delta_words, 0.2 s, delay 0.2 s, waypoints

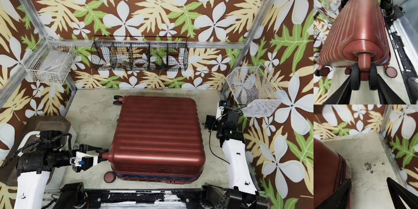R 314 698 451, 11 66 74, 99 0 -15, 73. L -241 656 245, 75 58 31, -4 51 -86, 46. Camera 899, 1 79 62, 100 -1 0

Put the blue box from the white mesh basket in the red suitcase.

R right 1 tipaway 0 close 1 L left 4 down 19 near 6 ccw 2 tipleft 2 close 7
